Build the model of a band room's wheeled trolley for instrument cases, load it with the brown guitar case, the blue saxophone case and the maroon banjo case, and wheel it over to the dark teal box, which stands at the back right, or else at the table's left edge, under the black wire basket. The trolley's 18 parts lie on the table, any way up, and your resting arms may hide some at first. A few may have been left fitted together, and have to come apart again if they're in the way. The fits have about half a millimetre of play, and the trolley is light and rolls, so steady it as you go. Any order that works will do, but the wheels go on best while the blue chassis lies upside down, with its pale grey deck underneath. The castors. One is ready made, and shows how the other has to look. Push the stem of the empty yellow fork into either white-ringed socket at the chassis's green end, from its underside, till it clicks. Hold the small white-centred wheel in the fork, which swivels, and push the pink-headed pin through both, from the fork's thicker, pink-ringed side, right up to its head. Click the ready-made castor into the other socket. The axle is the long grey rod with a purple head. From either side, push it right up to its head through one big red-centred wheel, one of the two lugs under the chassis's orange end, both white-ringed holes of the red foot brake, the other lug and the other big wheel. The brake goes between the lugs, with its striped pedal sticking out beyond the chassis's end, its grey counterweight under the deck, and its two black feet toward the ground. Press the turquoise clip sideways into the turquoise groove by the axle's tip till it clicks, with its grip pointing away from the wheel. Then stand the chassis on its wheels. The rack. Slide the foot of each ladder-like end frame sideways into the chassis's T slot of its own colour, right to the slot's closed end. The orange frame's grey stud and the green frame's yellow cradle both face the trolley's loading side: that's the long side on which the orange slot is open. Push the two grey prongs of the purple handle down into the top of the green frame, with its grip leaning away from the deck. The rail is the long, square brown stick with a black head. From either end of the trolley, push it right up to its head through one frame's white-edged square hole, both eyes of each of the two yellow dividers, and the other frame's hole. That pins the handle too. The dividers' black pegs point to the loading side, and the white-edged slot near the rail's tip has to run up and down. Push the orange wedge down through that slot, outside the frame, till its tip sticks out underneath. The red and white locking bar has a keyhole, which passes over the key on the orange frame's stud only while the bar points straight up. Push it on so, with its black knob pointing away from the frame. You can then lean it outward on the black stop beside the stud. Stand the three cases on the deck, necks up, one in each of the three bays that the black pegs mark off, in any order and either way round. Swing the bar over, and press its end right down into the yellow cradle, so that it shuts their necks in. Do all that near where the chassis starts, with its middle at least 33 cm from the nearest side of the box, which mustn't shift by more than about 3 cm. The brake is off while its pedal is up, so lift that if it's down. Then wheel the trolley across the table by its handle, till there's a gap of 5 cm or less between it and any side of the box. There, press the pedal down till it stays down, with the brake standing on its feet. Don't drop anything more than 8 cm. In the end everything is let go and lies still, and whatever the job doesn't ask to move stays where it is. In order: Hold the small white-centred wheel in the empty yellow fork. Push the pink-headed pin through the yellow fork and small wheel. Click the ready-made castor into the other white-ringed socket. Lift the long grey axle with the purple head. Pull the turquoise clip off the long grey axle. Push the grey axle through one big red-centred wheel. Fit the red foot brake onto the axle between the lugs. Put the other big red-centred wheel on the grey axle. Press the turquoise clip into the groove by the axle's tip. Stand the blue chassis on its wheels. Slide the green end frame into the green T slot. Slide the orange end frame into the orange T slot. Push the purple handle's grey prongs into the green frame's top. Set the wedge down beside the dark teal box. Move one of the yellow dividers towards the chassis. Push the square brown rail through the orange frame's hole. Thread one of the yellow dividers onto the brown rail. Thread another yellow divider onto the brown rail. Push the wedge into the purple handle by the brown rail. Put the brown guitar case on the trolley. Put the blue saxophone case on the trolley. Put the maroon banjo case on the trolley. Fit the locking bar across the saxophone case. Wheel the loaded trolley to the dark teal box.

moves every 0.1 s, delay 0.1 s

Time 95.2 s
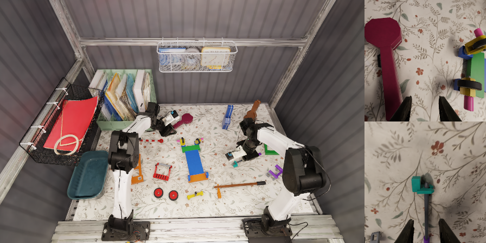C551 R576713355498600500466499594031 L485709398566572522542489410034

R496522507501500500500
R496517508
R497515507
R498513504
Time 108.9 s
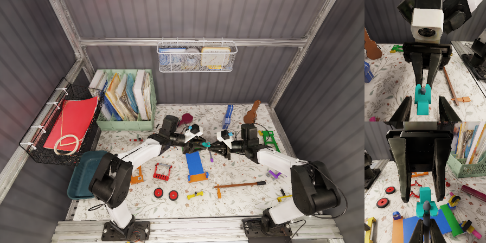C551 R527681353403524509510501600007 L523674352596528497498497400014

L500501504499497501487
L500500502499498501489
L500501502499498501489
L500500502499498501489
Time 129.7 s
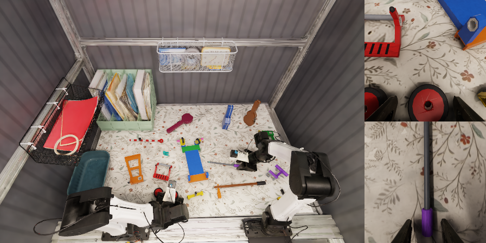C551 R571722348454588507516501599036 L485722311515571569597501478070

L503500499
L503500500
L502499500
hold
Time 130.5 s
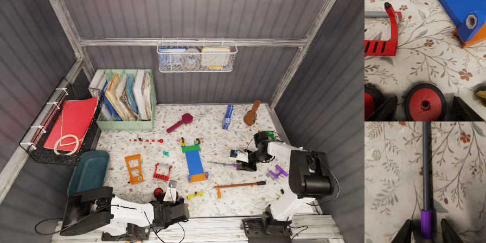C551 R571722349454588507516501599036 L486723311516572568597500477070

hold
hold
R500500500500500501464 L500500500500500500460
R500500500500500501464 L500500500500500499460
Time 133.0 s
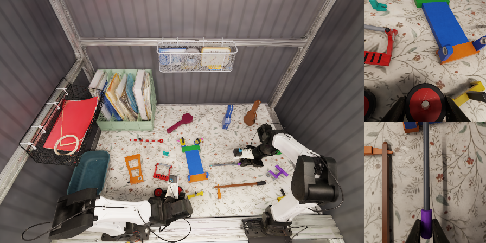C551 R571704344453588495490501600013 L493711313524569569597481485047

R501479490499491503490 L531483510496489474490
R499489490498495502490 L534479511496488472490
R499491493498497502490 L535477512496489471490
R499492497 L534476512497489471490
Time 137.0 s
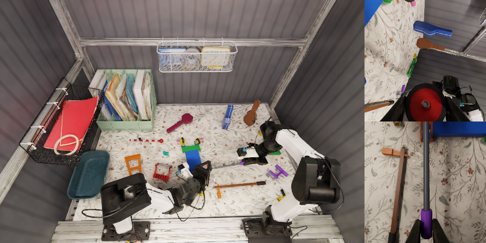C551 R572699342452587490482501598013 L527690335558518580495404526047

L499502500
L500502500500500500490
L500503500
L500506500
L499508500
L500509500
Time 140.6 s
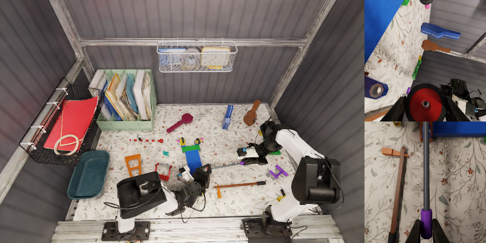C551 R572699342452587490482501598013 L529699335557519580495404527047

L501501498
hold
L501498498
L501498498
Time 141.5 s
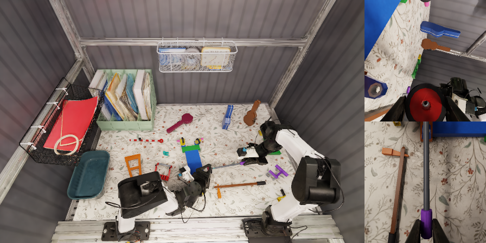C551 R572699342452587490482501598013 L529699335558518580494404526047

L498503500
L499502500
L499502500
hold
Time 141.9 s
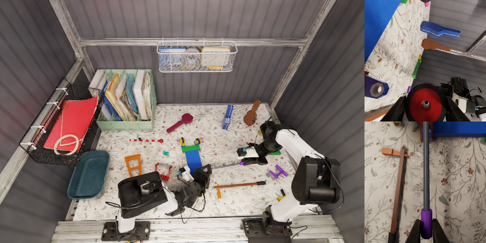C551 R572699342452587490482501598013 L529699335558518580495404526047

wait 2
L501502500499500500490
L503502500
L504501501
L506500501
L507499501
L509498502
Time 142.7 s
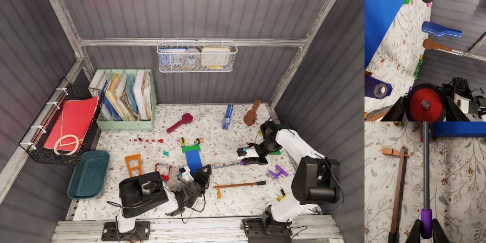C551 R572699342452587490482501598013 L529701335558519579496404526047

L510497502
L510496502
L510497502
L510496501
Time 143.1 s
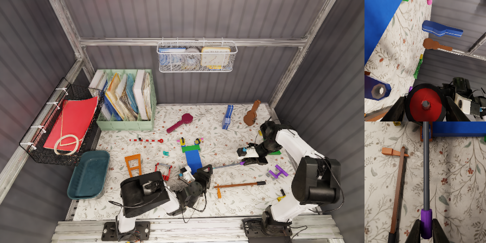C551 R572699342452587490482501598013 L530701335558520579497404526047

L511495502
L511494501
L510494501
L508494500
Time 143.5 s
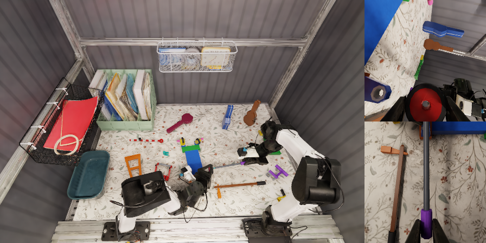C551 R572699342453588491483501599013 L531701336557520580497404526047

L508494500
L508494500
L508494500
R498499499 L508494500
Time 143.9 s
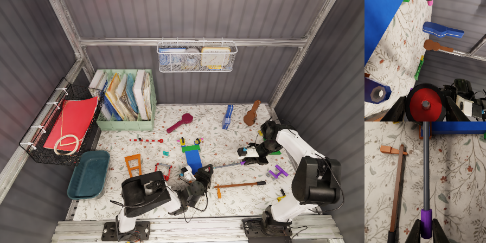C551 R573699342453588491483501599013 L531701336556520580497404526047

R498499498 L507494499500501497490
R498499498 L507493498500502497490
R497500497 L506493498500502497490
R497500497 L506493498500502497490
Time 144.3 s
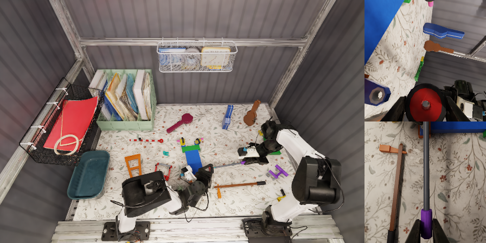C551 R573699342453588492483500599013 L531702336555521581497404527047

R497499497 L506493498500502497490
R497499497 L505493498501502497490
R497499498 L505493498501502497490
R497499498 L505493498501502497490
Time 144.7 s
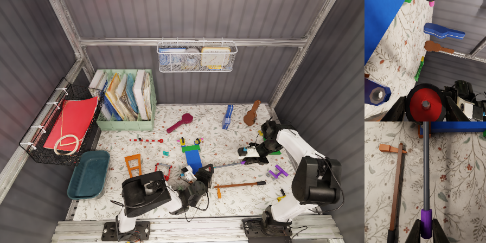C551 R573699342453588492483501599013 L531702336555521581497404527047

R496499498 L505493498501502497490
R497499498 L505493498501502497490
R497499498 L505493498501502497490
R497499498 L505493498501502497490
R497499498 L504491498502503496490
R497499498 L503489498502503494490
R497499498 L500491497503504494490
R497499498 L496492497503504494490
R496500498 L496492497503504494490
R497500499 L494495498503503495490
R497500500 L493499500502503497490
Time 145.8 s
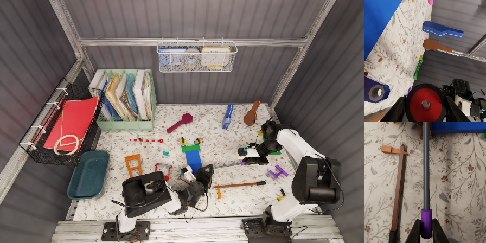C551 R573699342452587491484502599013 L531701336557519580494404527047

R498501500 L491502500502502498490
L489504500501502500490
L489505500
L490506501
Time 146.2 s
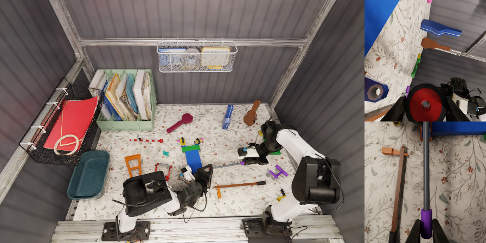C551 R572699342452587490483501599013 L531700335559517579492404526047

L490506501
L491506501
L491506501
L491506501
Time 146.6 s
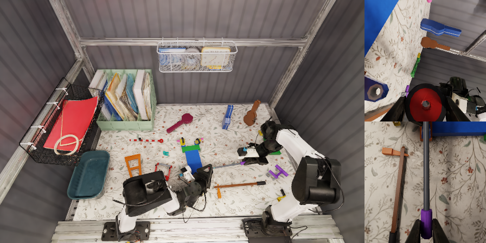C551 R572699341452587490483502599013 L530700335560516579492404526047

L491506501
R502501502 L492506502500499503490
R503500502 L493507502500498503490
R503500502 L494507502500498503490
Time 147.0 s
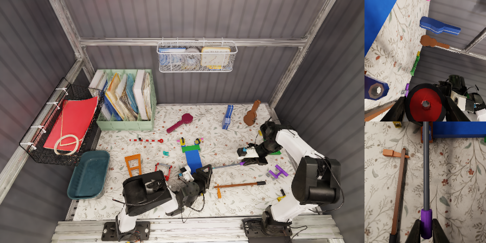C551 R571699341451587490483502598013 L530700335561515578492404525047

R504501502 L495507501499498503490
R504501502 L495507502499498503490
R504501502 L496507501499498503490
R504501502 L496507501499498503490
R504501502 L496506502499498503490
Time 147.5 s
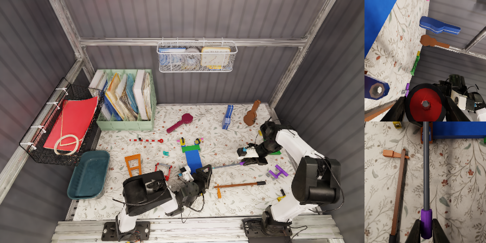C551 R571699341451586490483501598013 L530700335561515577492403525047

R504501502 L497505501499498502490
R503501501 L498504501
R503501501 L498502502
R502501501 L498501502
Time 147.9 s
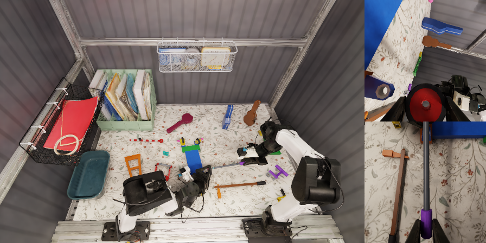C551 R571699341451586490483501598013 L529702335561517577494404526047

R502501501
R502500500
R502500500
hold
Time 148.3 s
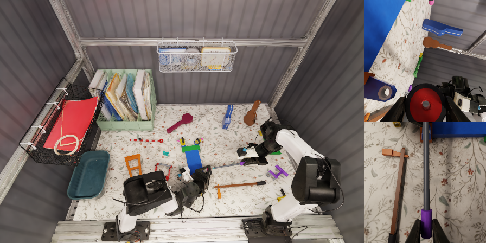C551 R571699341451587490482501598013 L529702335560517578494404526047

hold
hold
hold
L497501500499498502490
L494503500497496505490
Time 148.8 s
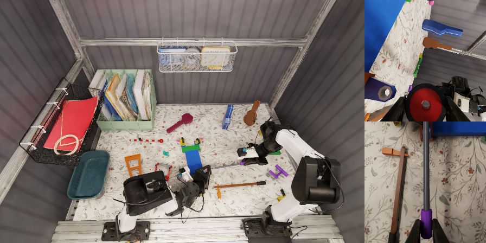C551 R572699341452587490482501598013 L529702335560518578495404526047

L496497499498497503490
L500486498499498499490
L504481498500499497490
L507483498501500496490
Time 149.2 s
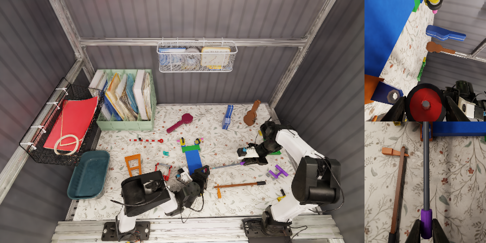C551 R572699342452587490482501598013 L527703335556522580498404528047

L507487499501500497490
L507488500501500497490
L506488500501500497490
L506489499501501497490
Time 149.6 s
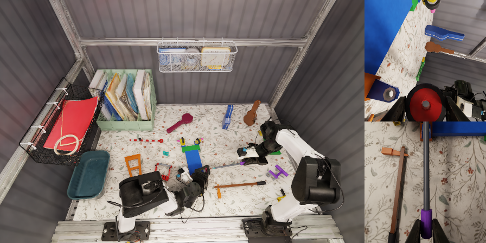C551 R572699342452587490482501598013 L527703335556522580498404528047

L506488499501501497490
L506488499501501497490
L506489499501501497490
L504490499501500497490
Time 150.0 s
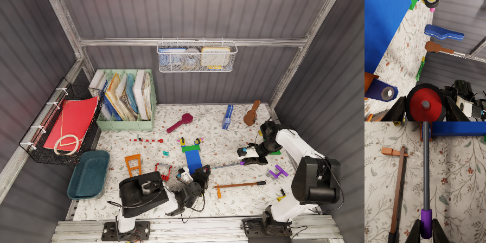C551 R572699342452587490482501598013 L528701335556521580497404527047

L502494500
L500497500
hold
hold
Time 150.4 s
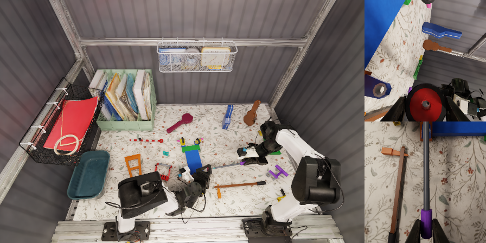C551 R572699342452587490482501598013 L529700335557519580495404527047

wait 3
L501499500500501500490
L503499500
L504499500
L505501500
L506502500
L506503500
L507505500
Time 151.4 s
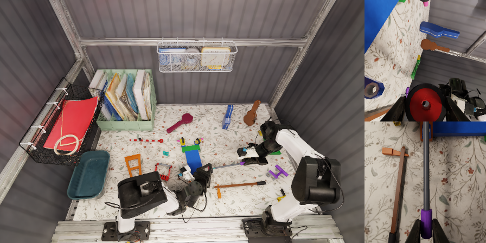C551 R572699342452587490482501598013 L530698336557518580493404526047

L507507499
L508507499
L509507499
L510507499
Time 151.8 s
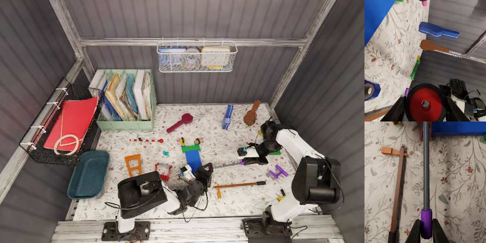C551 R572699342452587491483501599013 L531698336556518581494404526047

L511507498500503500490
L511506498500503500490
R498500499 L509506498500503500490
R497500499 L508504498500503500490
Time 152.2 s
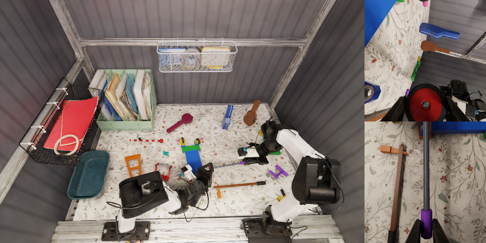C551 R573699342453588491483501599013 L531699337555519581494404526047

R497500498 L508504497500503500490
R497500498 L508504497500503500490
R497499498 L508503497500503500490
R496499498 L507502497500503499490
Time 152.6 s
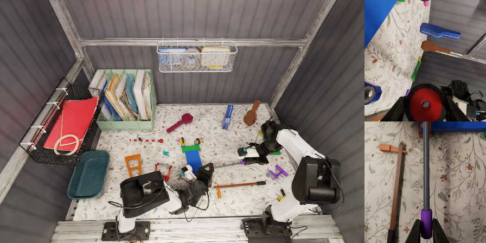C551 R573699342454588492483501599013 L532699337555519581495404526047

R495498498499500503490 L506501497500503499490
R495498498499500503490 L505500497500503499490
R495498497499500503490 L505499497500503500490
R495498497499500503490 L504499497500503500490
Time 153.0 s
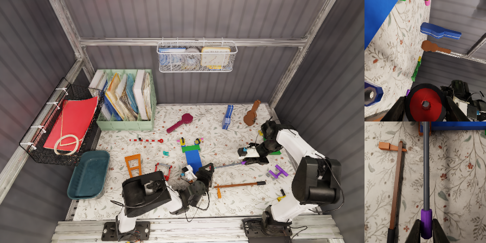C551 R574700342455589492483501599013 L532700337555519581495404526047

R495498498499500503490 L504499497
R495498498499500503490 L504499497
R495498498499500503490 L504499497
R495498498499500503490 L504499497
R495498498499500503490 L504499497
R495498498499500503490 L504499497
R495498498499500503490 L504499497
R495498498499500503490 L503496497500503498490
R495498498499500503490 L503493497501504496490
R495498498499500503490 L499494497501505495490
R495498498499500503490 L496494497502505495490
R495498498499500503490 L496494497502505495490
R496499499 L494497498501503496490
R496499500 L492500499
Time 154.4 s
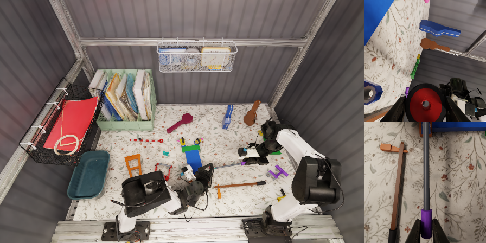C551 R573699342454588491483501599013 L531699336558517580493404526047

R497499500 L490502499500501499490
R498500500 L489505499
L489507499
L490507500
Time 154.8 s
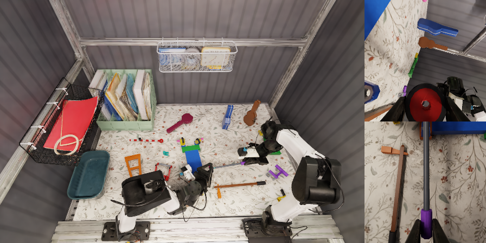C551 R572699342452587491483501599013 L531698336559514579490404525047

L491508500
L491509500499500503490
L491509500499500503490
L491508500499500503490
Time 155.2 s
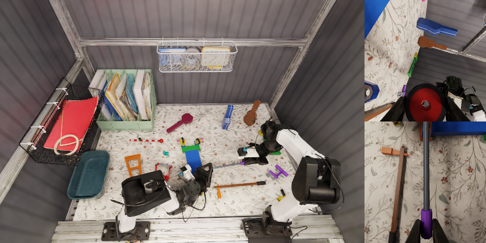C551 R572699342452587491483501599013 L530698336560514579490404525047

L492508501499499503490
R502500502 L493508501499498504490
R505502502 L492507503499497503490
R507502502501501497490 L491508504499496504490
